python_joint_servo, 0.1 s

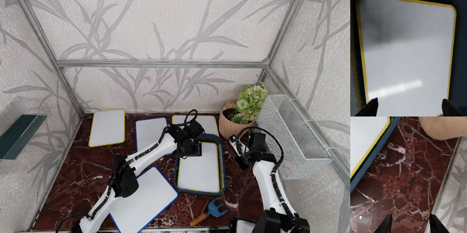R joints -14 70 53 -41 1 -44, 300 -384 151, 51 -15 -85, 38 -84 38, 43. L joints -52 141 142 -67 1 -47, 343 -147 125, 22 -33 -92, -13 -94 31, 69. Camera -121 -34 888, 69 -3 -73, -2 -100 2
right.servo_j([-0.247, 1.224, 0.929, -0.719, 0.019, -0.770])
right.gripper.move(0.043)
left.servo_j([-0.910, 2.460, 2.476, -1.171, 0.020, -0.827])
left.gripper.move(0.069)

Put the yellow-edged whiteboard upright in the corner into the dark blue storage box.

right.gripper.move(0.044)
left.servo_j([-0.866, 2.378, 2.340, -1.139, 0.033, -0.710])
left.gripper.move(0.070)
